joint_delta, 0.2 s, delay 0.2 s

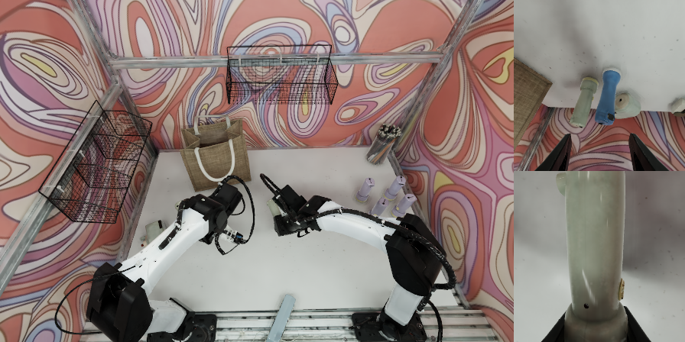R joints 46 104 73 -36 0 28, 293 -9 82, 26 26 -93, 32 -93 -17, 45. L joints -30 80 64 -66 -32 81, 264 254 160, 35 40 -85, -91 37 -20, 56. Camera -94 65 882, 63 1 -78, -1 -100 -2

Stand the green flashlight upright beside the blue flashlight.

R476420423609355313455 L442363439591584588505
